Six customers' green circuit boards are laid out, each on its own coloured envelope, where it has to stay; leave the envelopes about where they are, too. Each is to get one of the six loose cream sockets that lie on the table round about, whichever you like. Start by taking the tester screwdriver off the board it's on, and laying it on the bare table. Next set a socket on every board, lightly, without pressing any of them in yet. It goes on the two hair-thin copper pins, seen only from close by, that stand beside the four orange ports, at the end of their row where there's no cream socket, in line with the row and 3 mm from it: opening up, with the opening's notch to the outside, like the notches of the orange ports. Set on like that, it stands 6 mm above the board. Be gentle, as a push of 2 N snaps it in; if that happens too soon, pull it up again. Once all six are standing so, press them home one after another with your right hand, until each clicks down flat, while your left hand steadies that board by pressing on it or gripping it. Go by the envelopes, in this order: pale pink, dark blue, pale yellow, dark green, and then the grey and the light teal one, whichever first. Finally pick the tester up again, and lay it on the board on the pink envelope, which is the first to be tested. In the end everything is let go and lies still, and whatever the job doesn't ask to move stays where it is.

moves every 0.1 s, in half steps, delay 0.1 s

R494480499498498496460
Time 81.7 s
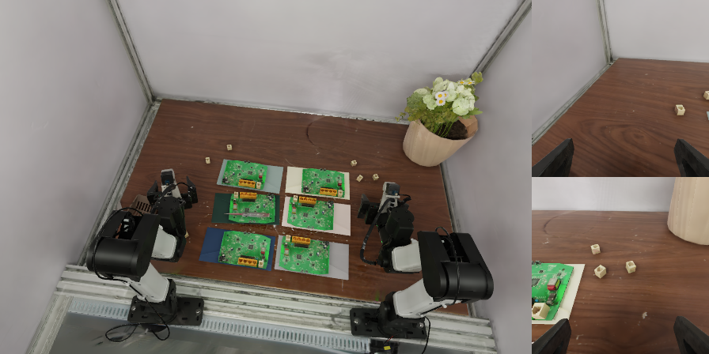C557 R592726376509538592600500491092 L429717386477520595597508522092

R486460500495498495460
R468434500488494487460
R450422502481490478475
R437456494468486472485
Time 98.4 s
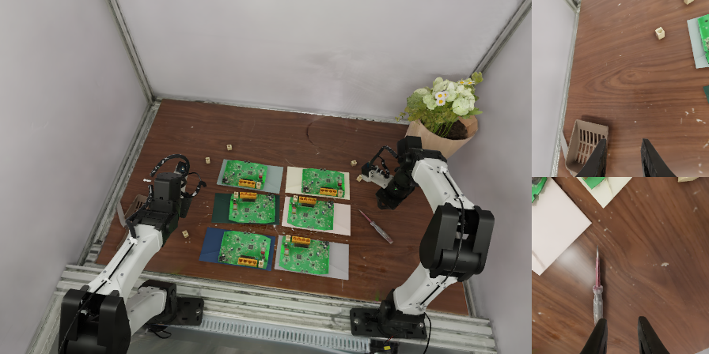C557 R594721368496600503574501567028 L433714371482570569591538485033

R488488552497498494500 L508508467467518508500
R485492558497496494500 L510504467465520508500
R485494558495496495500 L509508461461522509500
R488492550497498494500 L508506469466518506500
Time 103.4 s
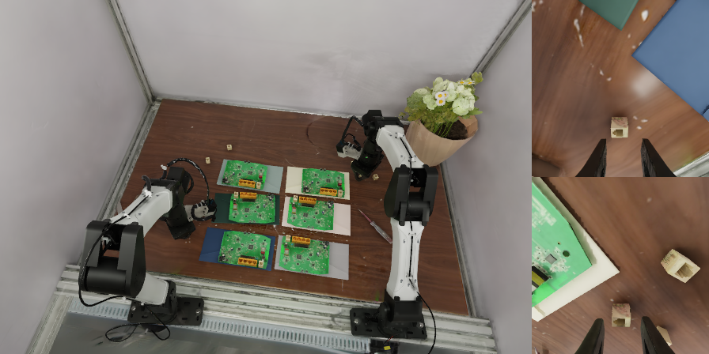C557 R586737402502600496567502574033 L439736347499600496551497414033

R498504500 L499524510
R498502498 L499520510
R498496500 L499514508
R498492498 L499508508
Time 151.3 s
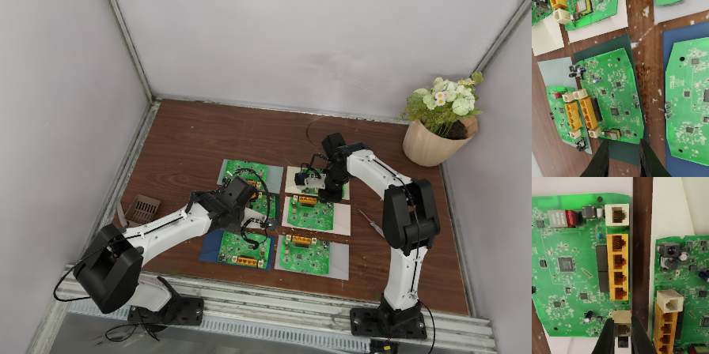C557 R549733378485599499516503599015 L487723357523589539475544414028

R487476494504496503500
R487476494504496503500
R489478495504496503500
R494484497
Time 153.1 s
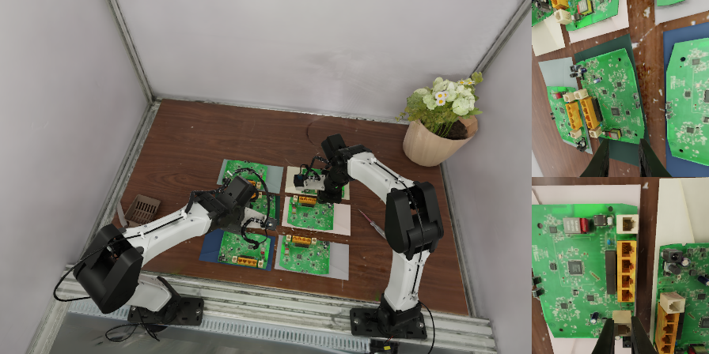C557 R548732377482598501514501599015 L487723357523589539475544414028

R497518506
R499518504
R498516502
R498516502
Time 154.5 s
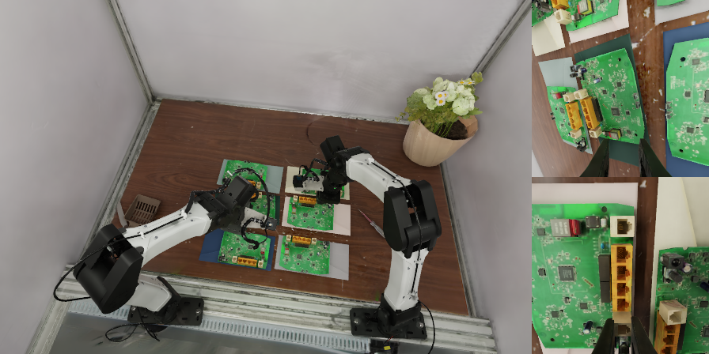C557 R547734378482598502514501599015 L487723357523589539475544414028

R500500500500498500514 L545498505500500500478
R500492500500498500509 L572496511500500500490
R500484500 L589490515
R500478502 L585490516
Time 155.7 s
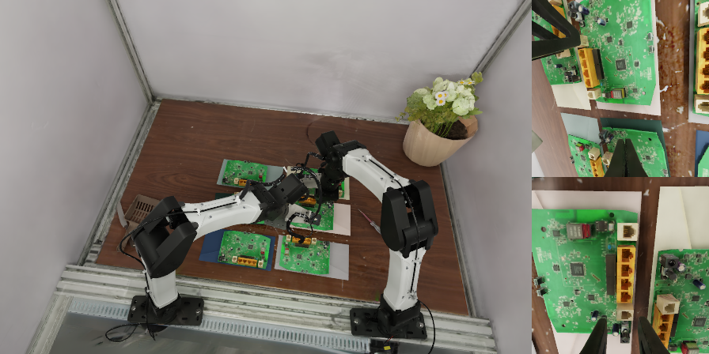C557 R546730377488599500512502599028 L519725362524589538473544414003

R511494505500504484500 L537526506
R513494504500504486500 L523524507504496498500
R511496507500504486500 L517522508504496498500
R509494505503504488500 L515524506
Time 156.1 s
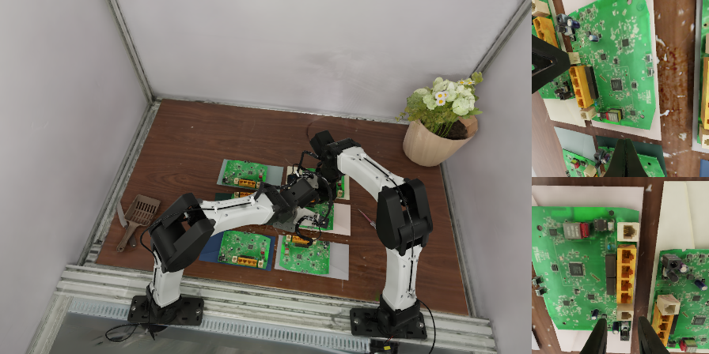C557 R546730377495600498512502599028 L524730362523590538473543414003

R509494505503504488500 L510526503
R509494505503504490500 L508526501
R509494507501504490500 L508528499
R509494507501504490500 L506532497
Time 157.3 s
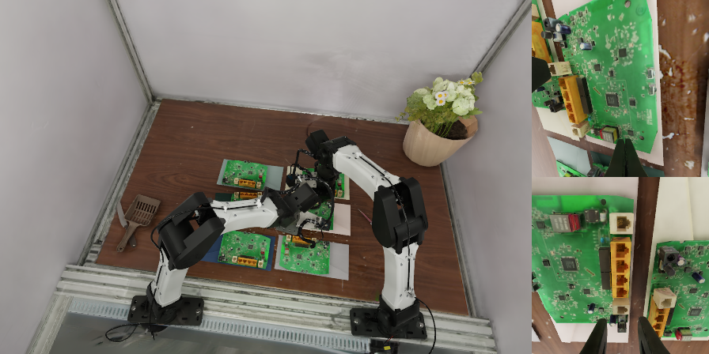C557 R547729378503600499513501599028 L526736362523589539474544414003

hold
hold
hold
hold
R500500500500500502479 L502506502
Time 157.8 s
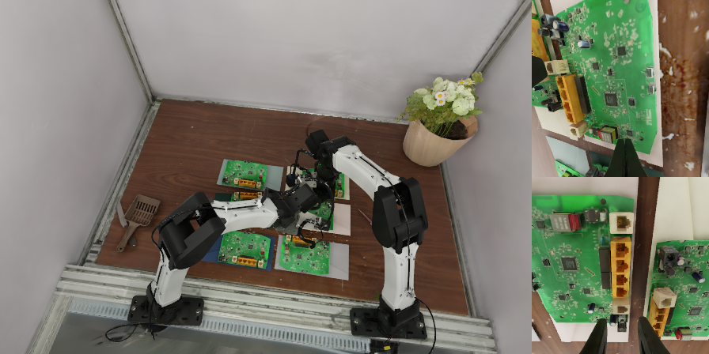C557 R547729378503600499513501599028 L526736362523589539475544414003

R500500500500500502479 L502512502
R500500500500500502490 L502520502
L500522502
L500522500
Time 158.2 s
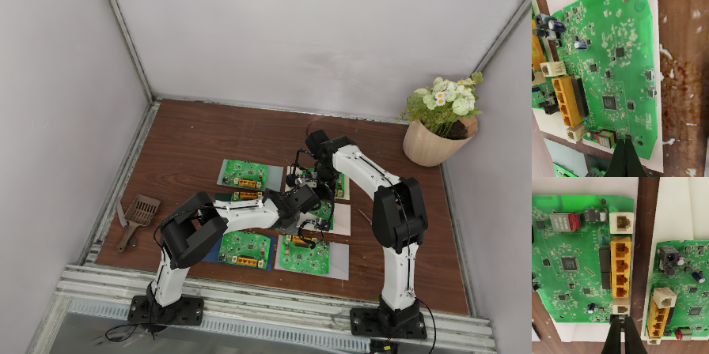C557 R547729378503600499513501599005 L526738363523589539475544414003

L500518502
R500508498 L500512502
R498514496 L498510500
R500522496 L491520493497500504500
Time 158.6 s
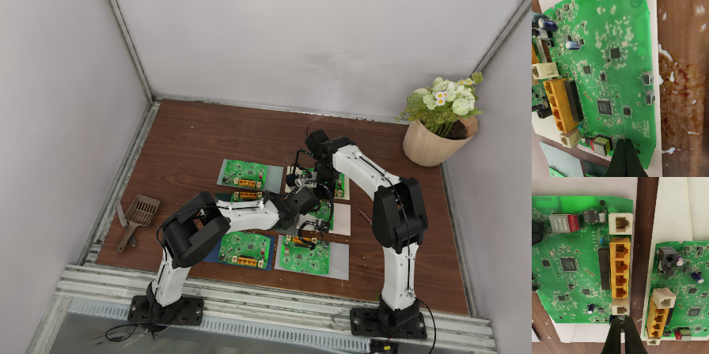C557 R547730378503600499513500599005 L526739363523589540475545414003

R500522496 L484528488493500507500
R498518498 L475542479488502514500
R498514500 L464554470484502518500
R498510500 L446574456477502527500
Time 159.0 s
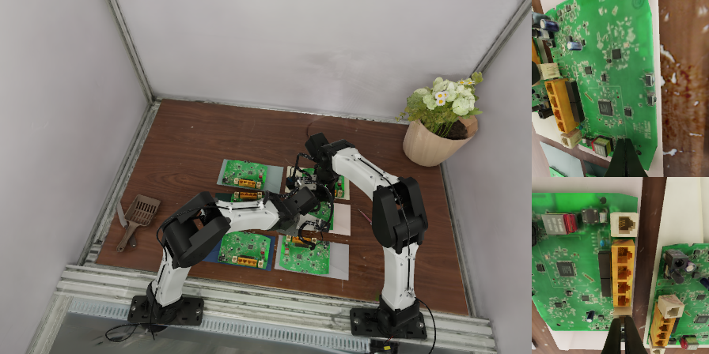C557 R547732378502600499513500599005 L526739363524589540475545414003

R500508498 L431592446470502534500
R501508496 L429592444470502534500
R501518494496500499500 L433590446472502534500
R501524494 L433590446472502534500
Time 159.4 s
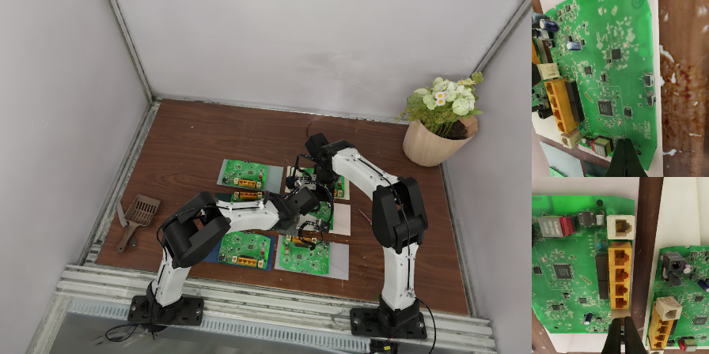C557 R547733378502600500513500599005 L526740363523589540475545414002

R501536494494500499500 L433590448472502532500
R503548494494500497500 L433590446472502532500
R503546492492500497500 L433590446470502532500
R505554489489500495500 L433590446470502532500
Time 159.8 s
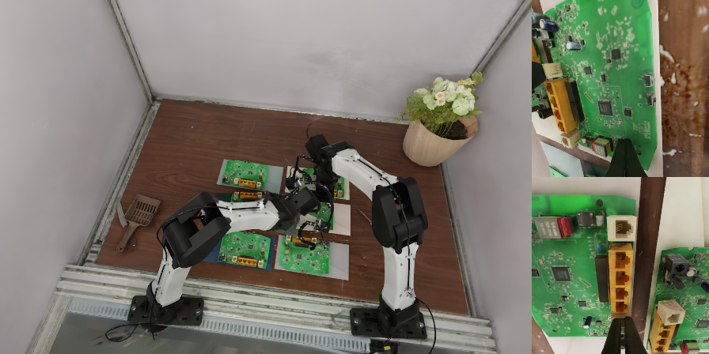C557 R547734378502600500513500599005 L526740363523588540475546414002

R504558487489500495500 L433590446470502532500
R506564485487500496500 L433590446470502532500
R506570485487500494500 L433590446470502532500
R506574485487500494500 L433590446470502532500
R506580483485500494500 L433590446470502532500
R508586483485502494500 L435588446470502532500
R508590481483500492500 L435590446470502532500
R508590481483500492500 L435590446470502532500
R508590481483500494500 L433588446470502532500
R508590481483500492500 L433588446470502532500
R508590481483500492500 L433590446470502532500
R508590481483500492500 L435588446470502532500
R508590481483500494500 L435588446470502532500
R508590481483500494500 L435590446470502532500
R508590481483500492500 L433590446470502532500
R506564485487500494500 L451564460479502525500
R504538487489500495500 L469538474486502516500
R503512492494500497500 L484514488493500507500
R503488494496500499500 L500490502500500500500
R501482494 L494472499496498500500
R497476492 L490452497494498499500
R495472495 L479426496489496495500
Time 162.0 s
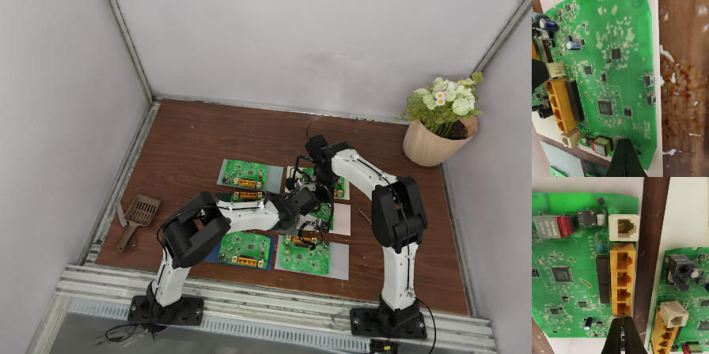C557 R547734378502600499513501599005 L526739363522589540475544414002

R493468495 L473398493487494490500
R493470495 L473386497488492485500
R491464493500498500500 L453400498484488482500
R491460493 L433428492477486481500
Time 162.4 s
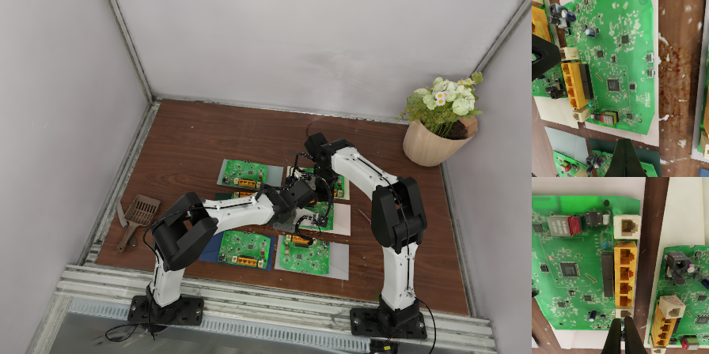C557 R547732377503600498513502599005 L522730362523590536479541411002

R489456495502496502500 L415454484472486483500
R485454492 L407472477470484484500
R482452486502494502500 L410478473468486482500
R478448485504492501500 L416480472470488482500
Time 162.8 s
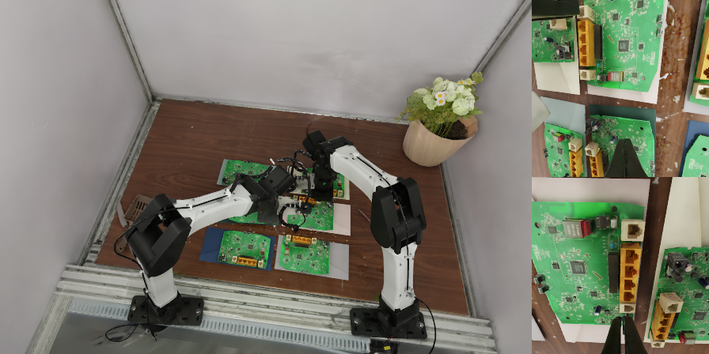C557 R545729376503600497512502599005 L509725362526592529491532406002

R473448481504492503500 L418478474469488480500
R469450478506490503500 L418478474469488480500
R469452478506490503500 L420480472469490480500
R467456476506490503500 L420480470467490480500
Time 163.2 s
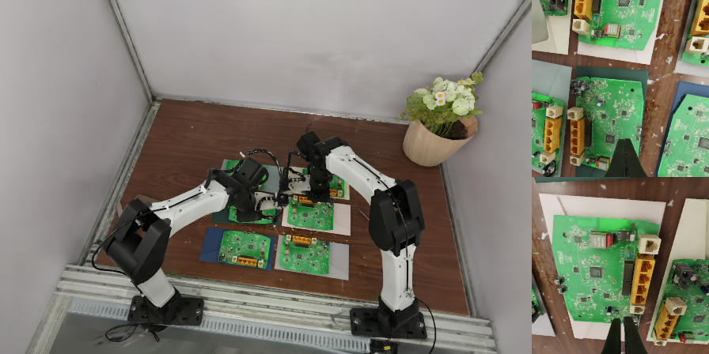C557 R541726373503600497507503600005 L495725361530593519504518402002

R467462476506490503500 L421480465467492480500
R469466478504490503500 L425480465468492482500
R464470472504490503500 L431480460463492480500
R460472467504488503500 L434480456459490479500
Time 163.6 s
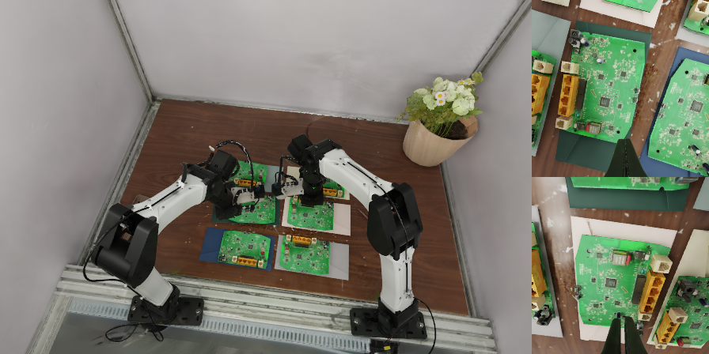C557 R535725369503600498500502600005 L479724361535593507517501402002

R455472461504486503500 L454480453455486479500
R453474459504484503500 L474480453453486478500
R448476454504482503500 L503478455451484478500
R442478451504480503500 L517478458449482480500
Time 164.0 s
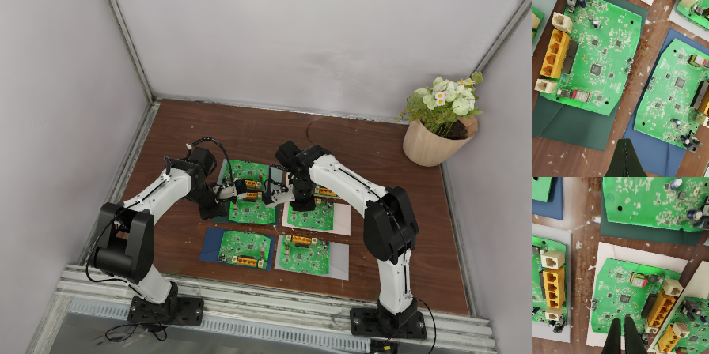C557 R528724364503600499491502600005 L472724357541591494526483405002

R435478446506478503500 L522476463453480482500
R431476444507478505500 L522476465456482485500
R429476446507478505500 L518476470460482487500
R449478466507486505500 L515476476468486488500
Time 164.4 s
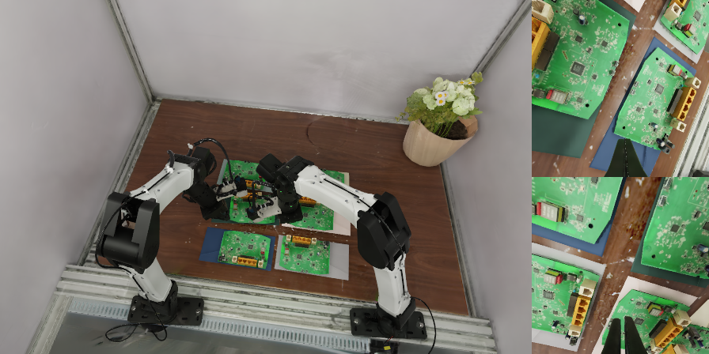C557 R516724354503600499476502597005 L474724353546586480533462414002

R448476470507486505500 L513478476468484488500
R440478469507484505500 L513478476466484488500
R429480462507480505500 L513480476464482488500
R445488464504484501500 L512480480470486490500
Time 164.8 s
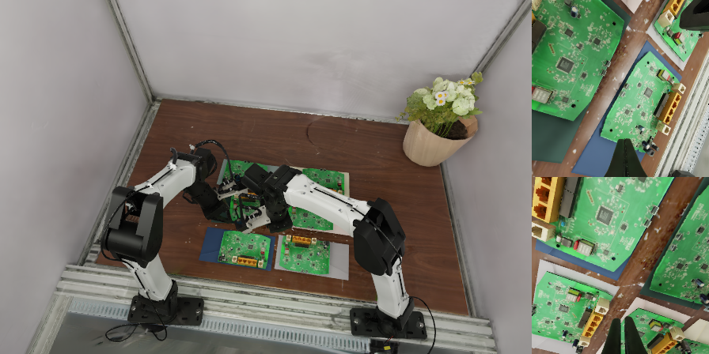C557 R508722349500600502468499595005 L476724352549583473537452420002

R449498462502484498500 L509492479469486492500
R449502462501484496500 L506504481469486492500
R436498457502480498500 L504516479465484490500
R451498466504484498500 L502508482471486492500
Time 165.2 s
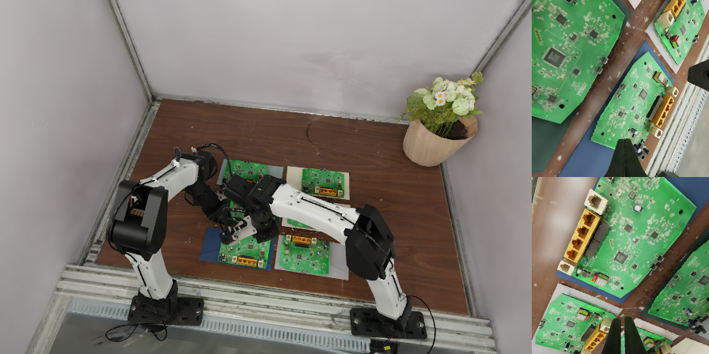C557 R498722342499600502458497591005 L476727350551579466541443429002

R453502461504484498500 L500516482475488491500
R455506463503484496500 L498522482479492493500
R449508466504484498500 L496530482481492492500
R454508467504484498500 L494528487483492492500
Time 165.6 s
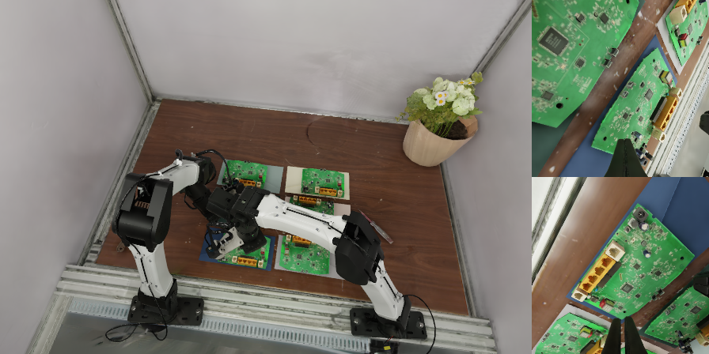C557 R489722335498600503449497586005 L475732349553575461544436437002

R473506479503490496500 L499510490489494491500
R485510490503492496500 L503496494493496491500
R490516497503494496500 L505488491495498491500
R490520497503494496500 L505486489493498491500
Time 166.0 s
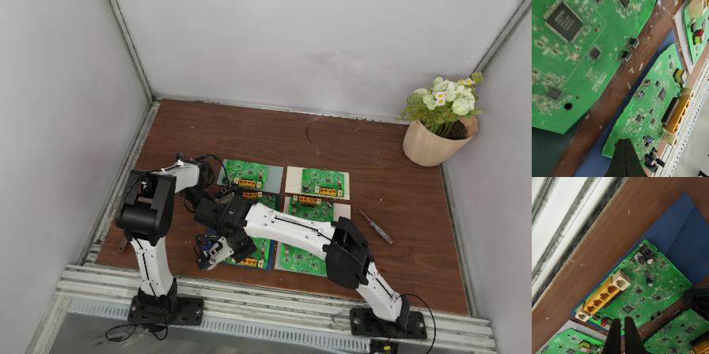C557 R483724330498600503444497583005 L474737349553575460546435439002

R485520496504494498500 L504486487493498491500
R483518496504494500500 L504486487491498491500
R482514498506494501500 L503486488493498493500
R484514500506494501500 L501488490493498495500
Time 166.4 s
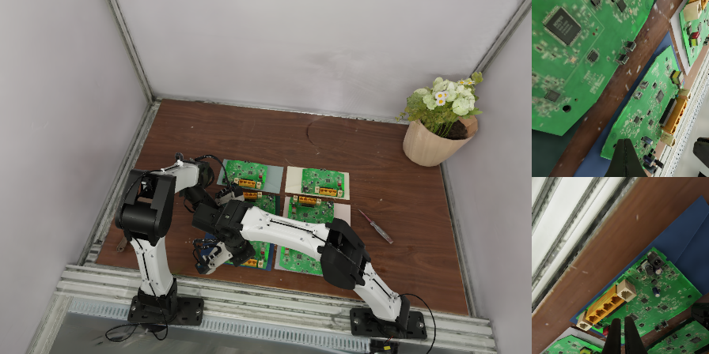C557 R483727329500600502443498582005 L475736348555573460545433440002

R486518500506494499500 L501492490494500497500
R490518499504494500500 L499494494
R494516501504494498500 L500498496
R496512502504496498500
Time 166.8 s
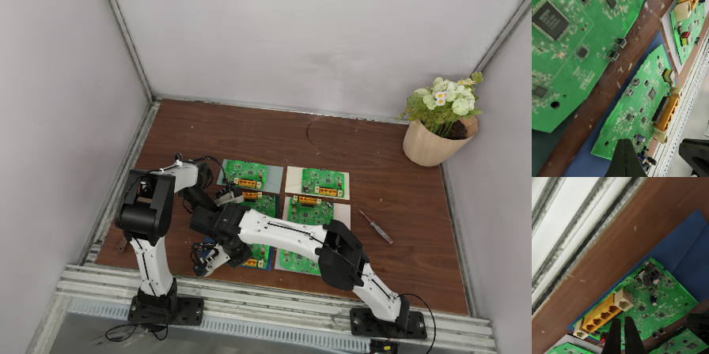C557 R481728328499600503442497581005 L475735347557571458543431442002

R498510502
R498510502
R498508502
R498506502
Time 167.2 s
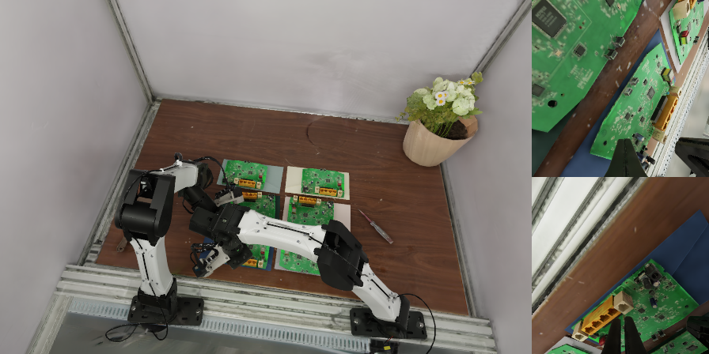C557 R480729328499600503441497581005 L475735347557570457543430443002

R499502504
R499498504
R498498502
R498496502
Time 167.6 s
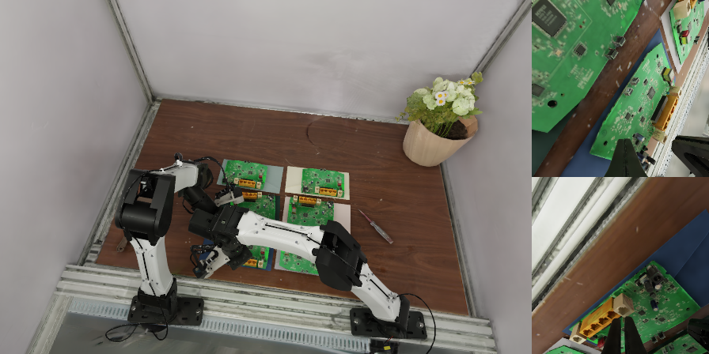C557 R480730328500600504440497580005 L475735347557570457543430443002

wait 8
L498508500
L496514499
L496522499
L498526496
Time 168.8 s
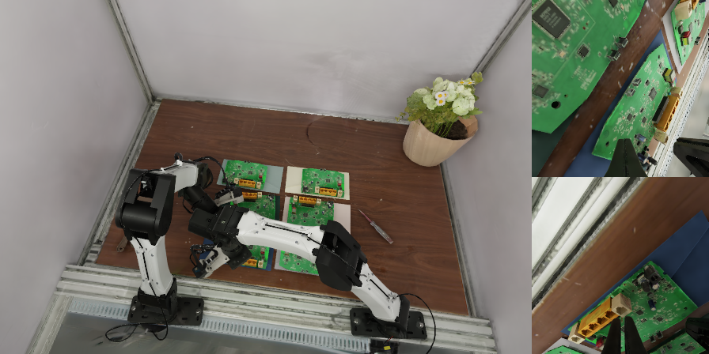C557 R480730328500600505440496580005 L475736347557570458544430443002

L497526494
L497522492
R498506500 L495522493502502504500
R496514500 L493522493502502504500
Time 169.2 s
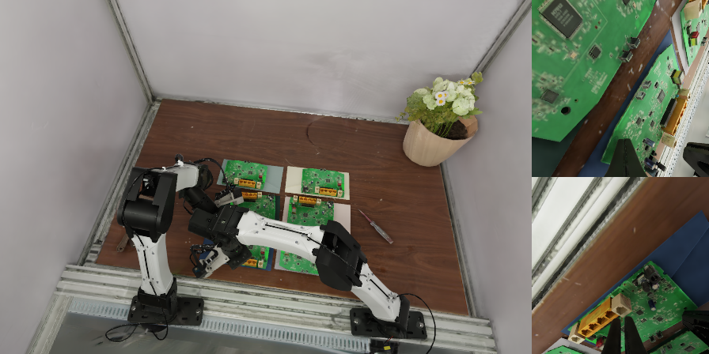C557 R480730328500600505440496580005 L475738348557571458544431443002

R498520500 L479540496508506513500
R500526500 L468560502513510523500
R504528500 L468560502513510523500
R508530497 L470556500511510521500
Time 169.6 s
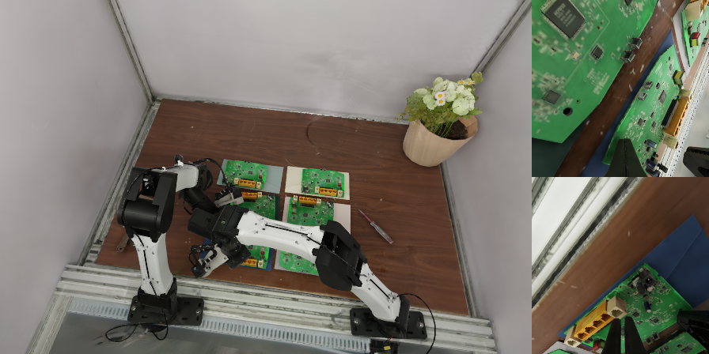C557 R479730329498600505440494580005 L475738348558570459544431443002

R510526497 L470556500511510521500
R509524495 L470556500511510521500
R511530495497500494500 L470556500511510521500
R513536494497500492500 L470556500511510521500
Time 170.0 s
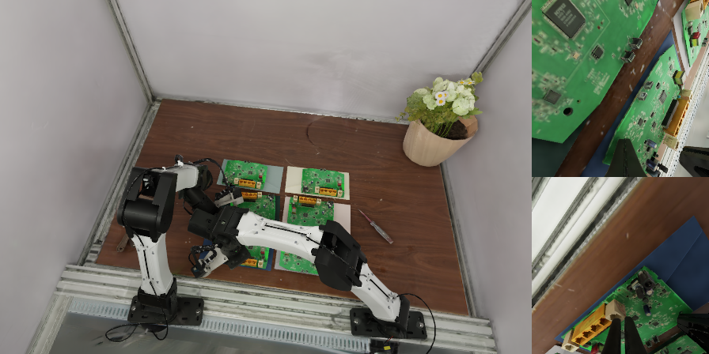C557 R478731329497600506440494580005 L475738348558570459544431443002

R515544494495500491500 L470556500511510521500
R513550494495500491500 L470556500511510521500
R517560492495500489500 L470556500511510521500
R519572490494500487500 L470556500511510521500
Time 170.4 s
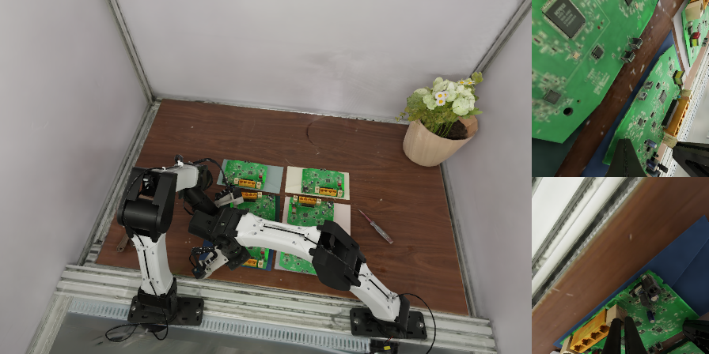C557 R479733329498600505440495580005 L475738348558570459544431443002

R519572490492500487500 L470556500511510521500
R523574489492500485500 L470556500511510521500
R525582489492500483500 L470556500511510521500
R527588487492500481500 L470556500511510523500
R529594486492500481500 L470556500511510523500
R531600486489500479500 L470556500511510521500
R531606486489500477500 L470556500511510521500
R532610484489500477500 L470556500511510521500
R534616482489500477500 L470556500511510523500
R534616484489500477500 L470556500511510521500
R534616484489500477500 L470556500511510521500
R532614484489500477500 L470556500511510521500
R534616484489500477500 L470556500511510523500
R534616484489500477500 L470556500511510521500
R534616484489500477500 L470556500511510521500
R534616484489500477500 L470556500511510521500
R534616484489500477500 L470556500511510523500
R534616484489500477500 L470556500511510523500
R529586486492500481500 L477540497508508517500
R523556489494500487500 L483526494503506512500
R521552491494500487500 L485524494503506512500
R515524494495500493500 L491510491501504506500
R510496497498500496500 L499496490500502502500
R510490497 L499494490
R512472499 L501474494500502502500
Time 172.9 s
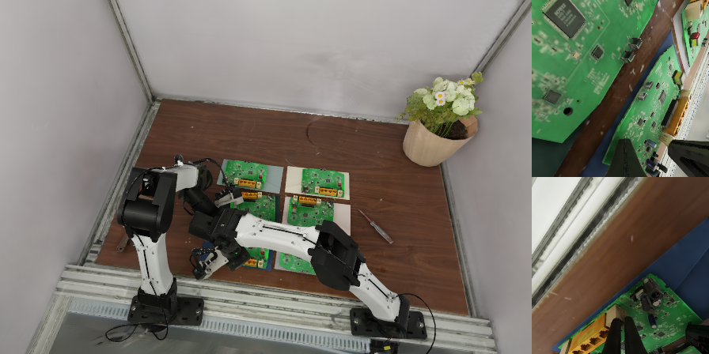C557 R479734329498600505440495580005 L475738348558570459543430443002

R517454504 L504452498502502502500
R537438520 L517416510506504497500
R557426535 L529384521511504495500
R577438551 L546398533515504490500
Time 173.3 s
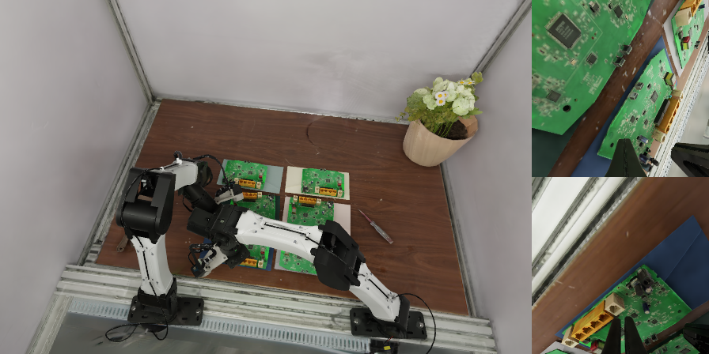C557 R481729331500600505439496579005 L476731352558571460543432440002

R582442560 L560426533514506486500
R580456557 L569454534512504484500
R560474531 L553472522506502487500
R554486530498494500500 L556486533508502487500
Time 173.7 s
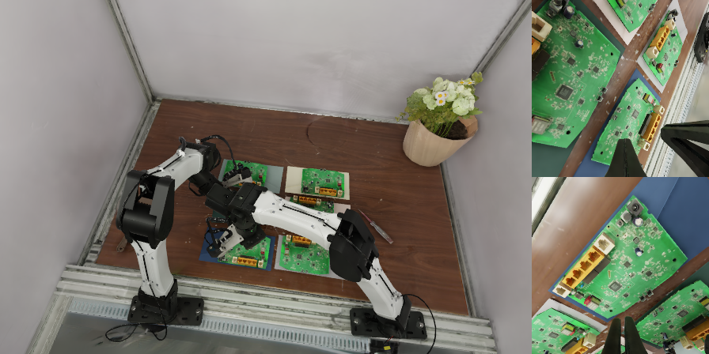C557 R491723341500600505442496581005 L483722358560572465537436433002

R556488533498492502500 L562496545512502484500
R566484544500494504500 L576496559518504482500
R551478540501496506500 L564496547516502484500
R550476542503496506500 L564492548518502484500
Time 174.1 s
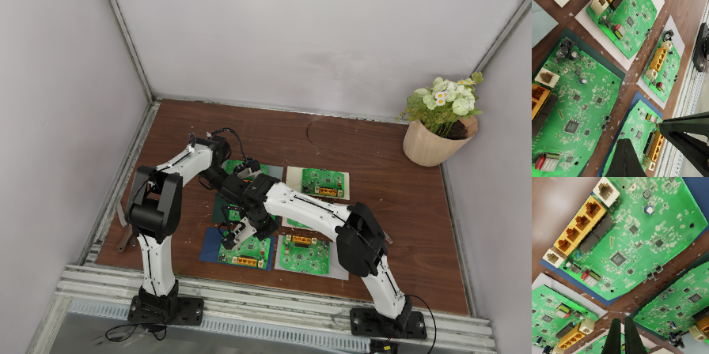C557 R499724347502600503440498580005 L491722364563571468533438429002

R549482540501494506500 L567492554520502481500
R562486545500494504500 L579492565522504479500
R553484534 L567494550518504482500
R553482538 L567492550518504482500
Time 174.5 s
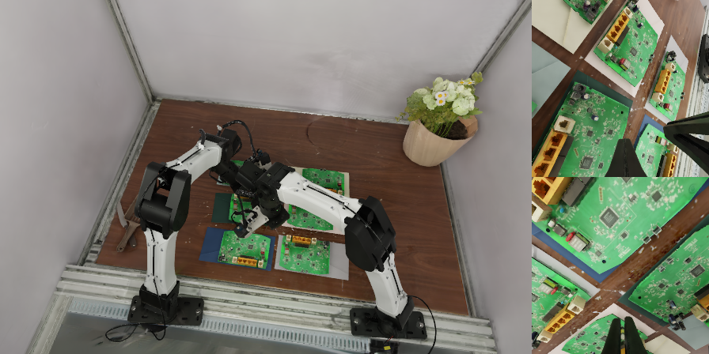C557 R507724355501600504440498580005 L500722372567569472528443423002

R553482538500494504500 L569490554520504481500
R562484545500494504500 L580490565526504481500
R553484534 L566492548520504483500
R555484534 L568490548520504483500
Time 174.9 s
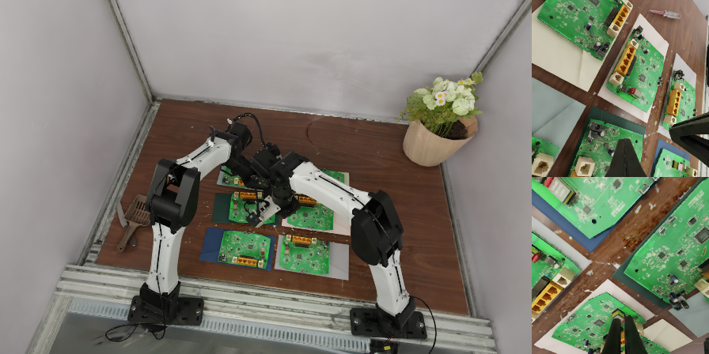C557 R517723364500600504440497580005 L510723381570568478523449417002

R555484534500494502500 L571488554522504481500
R561484541500494502500 L581488567526504479500
R550484532 L568490548520504483500
R553484536 L570490548520504483500
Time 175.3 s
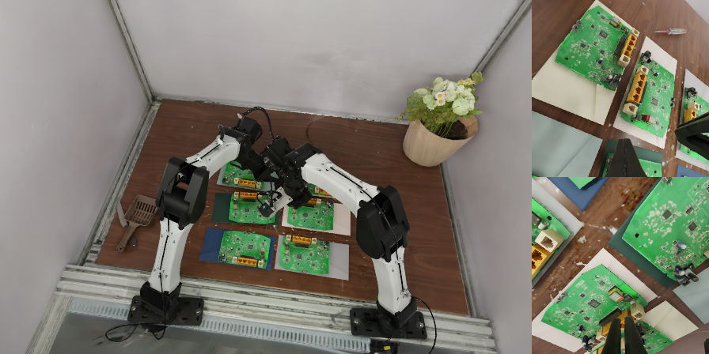C557 R525723371501600504440497580005 L518723389574565483519456412002

R551484538500494504500 L573488551522504483500
R558484545499494504500 L582488564528504480500
R549490534 L566490548522504483500
R553502534496496500500 L564506545522504483500
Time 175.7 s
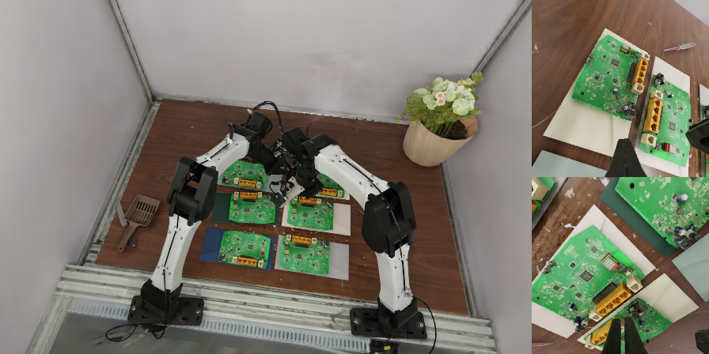C557 R533720380498600507440493580005 L527723397577562488515464408002

R550520526492494499500 L562516545520504485500
R550526526490494497500 L564520548522504485500
R547524524492496499500 L561520541520504485500
R538524517494496499500 L548518528517504488500
